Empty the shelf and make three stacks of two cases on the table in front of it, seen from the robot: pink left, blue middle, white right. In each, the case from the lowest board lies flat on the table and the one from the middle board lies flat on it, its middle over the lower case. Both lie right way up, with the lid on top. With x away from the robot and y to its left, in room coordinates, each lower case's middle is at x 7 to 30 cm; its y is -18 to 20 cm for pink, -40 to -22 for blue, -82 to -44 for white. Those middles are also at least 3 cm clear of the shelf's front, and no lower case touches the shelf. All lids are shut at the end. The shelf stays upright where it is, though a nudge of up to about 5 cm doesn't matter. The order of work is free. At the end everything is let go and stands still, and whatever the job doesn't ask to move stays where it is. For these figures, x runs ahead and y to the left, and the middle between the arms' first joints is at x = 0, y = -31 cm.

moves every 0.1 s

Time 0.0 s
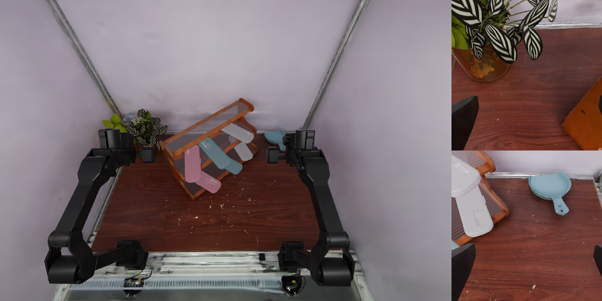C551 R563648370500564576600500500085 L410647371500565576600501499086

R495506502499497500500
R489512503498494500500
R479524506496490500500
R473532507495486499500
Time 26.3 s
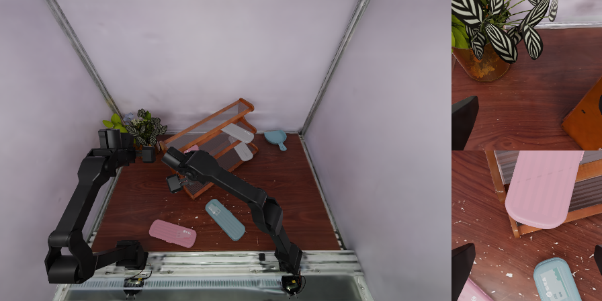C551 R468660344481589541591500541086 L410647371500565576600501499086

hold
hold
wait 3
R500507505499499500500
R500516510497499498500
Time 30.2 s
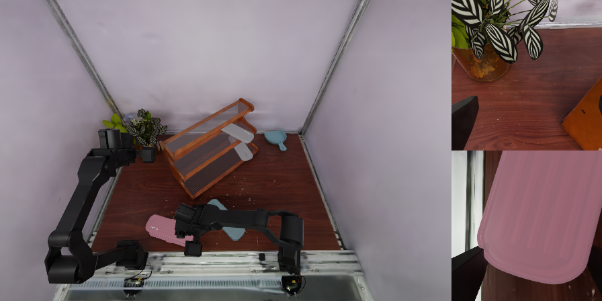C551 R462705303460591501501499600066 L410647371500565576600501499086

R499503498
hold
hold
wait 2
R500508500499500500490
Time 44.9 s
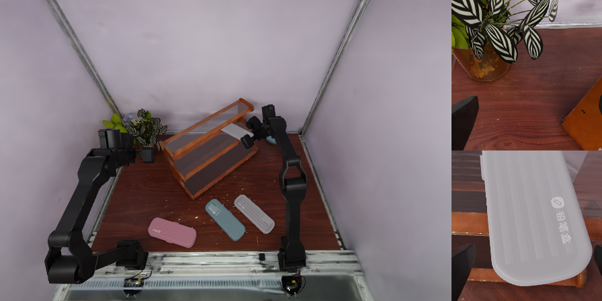C551 R529675416456577546573501568085 L410647371500565576600501499086

R491511512
R494507506500500500460
R499502502501500500460
R500500501500500500460
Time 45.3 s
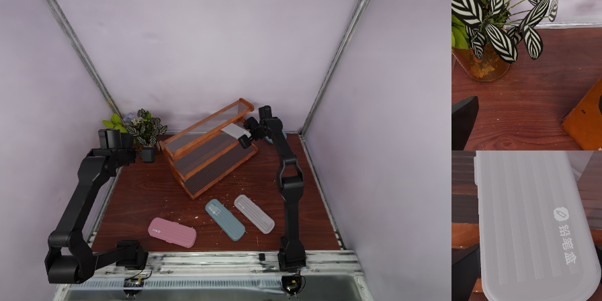C551 R527678418456577547573500568073 L410647371500565576600501499086

R500500501500500500460
R500500500500500500460
R501501500500500500460
hold
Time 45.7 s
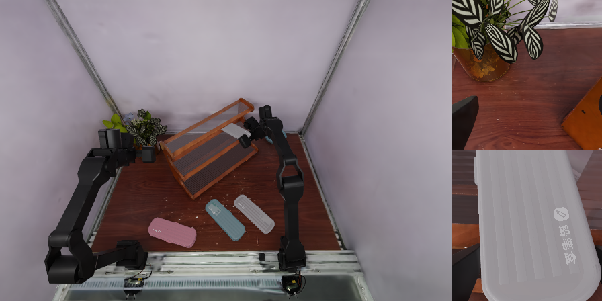C551 R527678418456577547573501568073 L410647371500565576600501499086

hold
hold
hold
R504494496501501500490
R507489492502500501490
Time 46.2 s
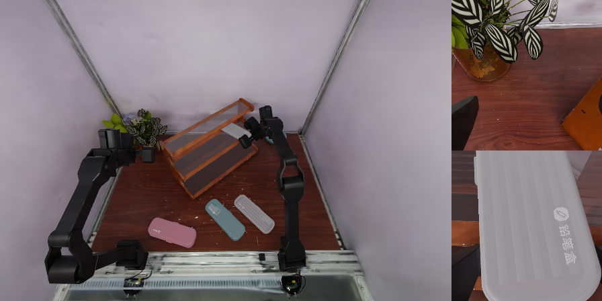C551 R528677417456577547574501568073 L410647371500565576600501499086

R511487478500500501490
R514486468
R516492451498501499490
R518497440496502498490
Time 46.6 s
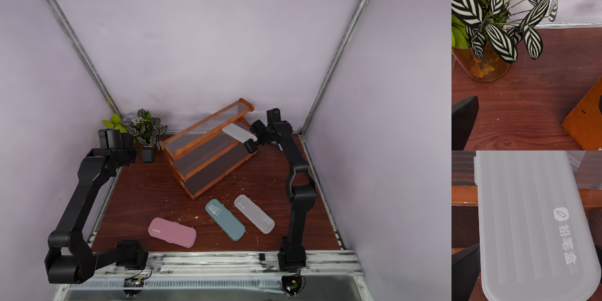C551 R534672402457577547575502567073 L410647371500565576600501499086

R518502433496502499490
R518501433498503500490
R517505432499503499490
R516508432498503498490
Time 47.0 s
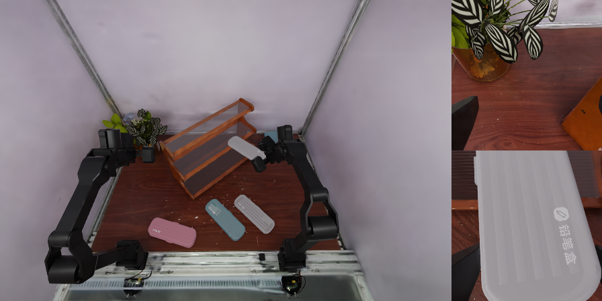C551 R541672375460579546577502563073 L410647371500565576600501499086

R514518434493503494490
R510527435490503491490
R506532436491503492490
R506535437494503494490
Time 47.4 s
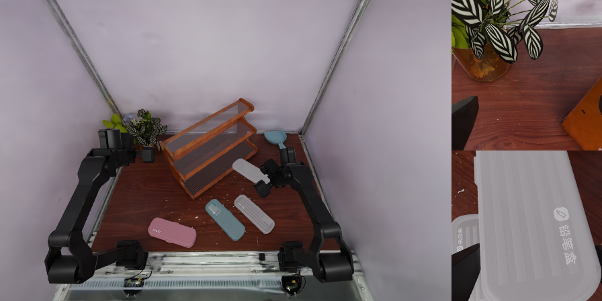C551 R544681349470587539580501560073 L410647371500565576600501499086

R503535438499503499490
R503536438502503501490
R502533445503503502490
R503529452504503502490
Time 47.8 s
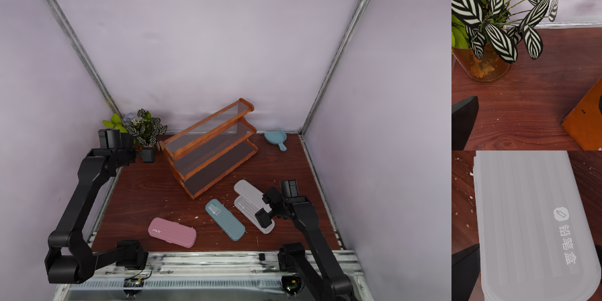C551 R545694326471586542582500557073 L410647371500565576600501499086

R502521466503502502490
R502516476
R501508489
R500503496
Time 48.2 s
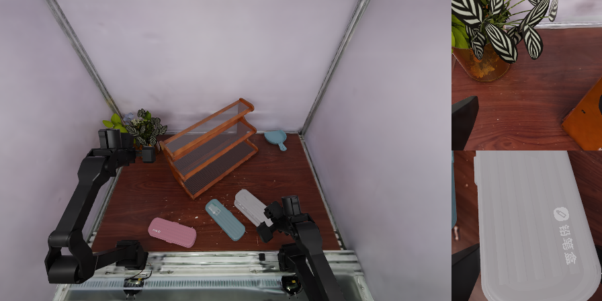C551 R546699317470585544583500556073 L410647371500565576600501499086

hold
hold
hold
hold
R500508500500499499490
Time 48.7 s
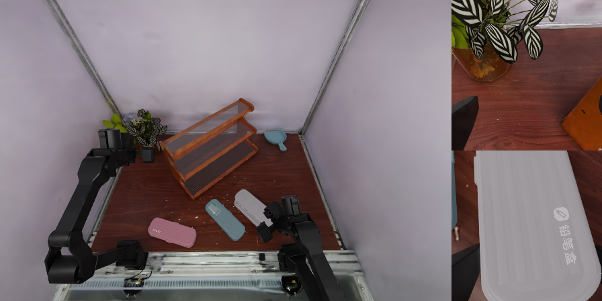C551 R545700317470585544583500556073 L410647371500565576600501499086

R499516500500497498490
R499524499
R500526499
R501524499
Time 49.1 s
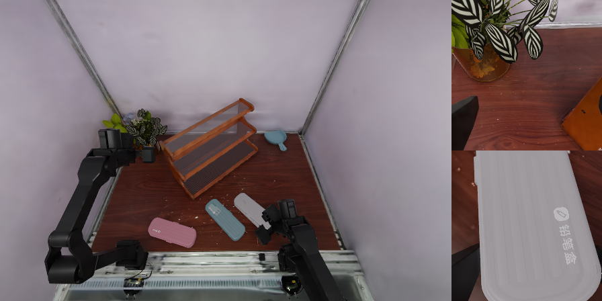C551 R545709317470585543582499558073 L410647371500565576600501499086

R502522499
R501513499500500500514
R500505499500500500514
R500500500500500500513
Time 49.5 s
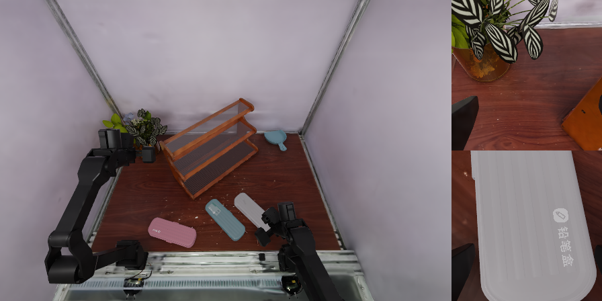C551 R545713317470585544581499558087 L410647371500565576600501499086

hold
hold
hold
hold
R502495497
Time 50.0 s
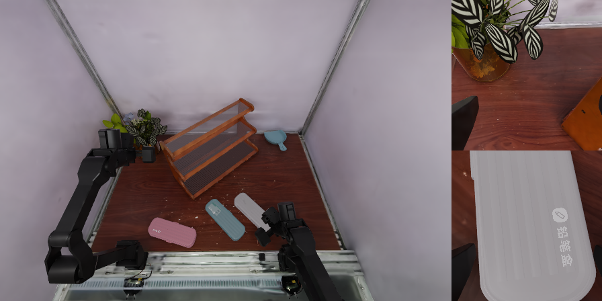C551 R546712317470585544582499558085 L410647371500565576600501499086

R504489495
R505481494500501500500
R505475495500502500500
R502467507500508500500
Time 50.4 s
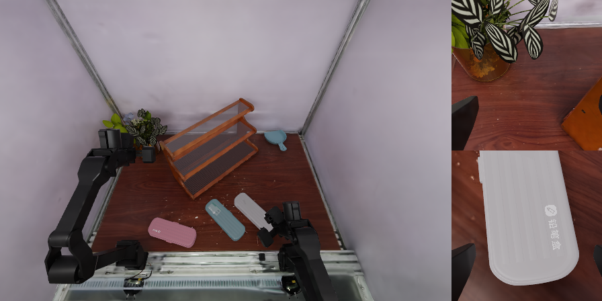C551 R547704315471585545583499556085 L410647371500565576600501499086

R498461518499512500500
R495459526500515501500
R495462528500517501500
R495472522500513501500
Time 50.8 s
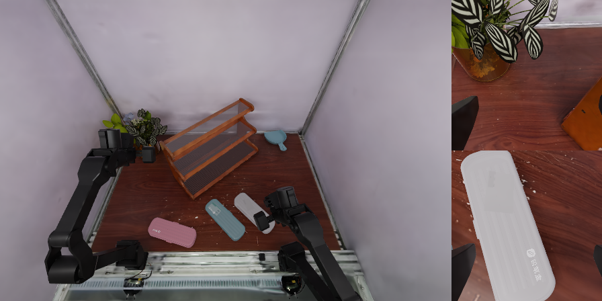C551 R546689325480585549592500538085 L410647371500565576600501499086

R496481515500510500500
R499492507499505500500
R499497503
hold
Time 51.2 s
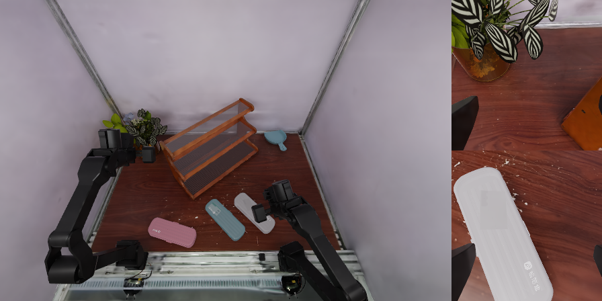C551 R545686328483585550595501532085 L410647371500565576600501499086

hold
hold
hold
hold
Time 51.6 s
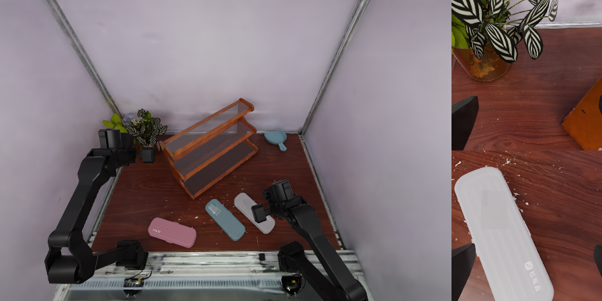C551 R545686327483585550595501532085 L410647371500565576600501499086

hold
hold
hold
hold
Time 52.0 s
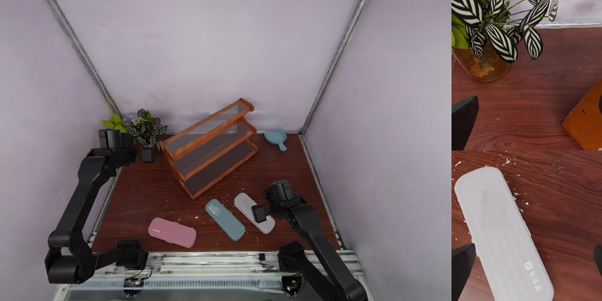C551 R545686327483585550595501532085 L410647371500565576600501499086

hold
hold
hold
hold
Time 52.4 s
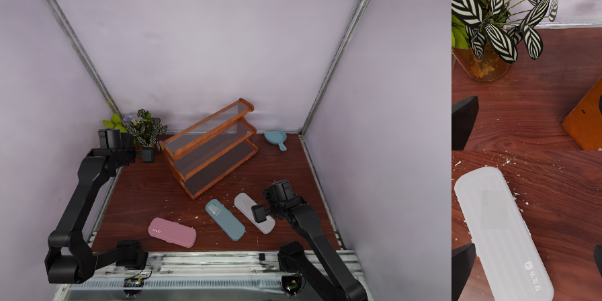C551 R545686327483585550595501532085 L410647371500565576600501499086

done
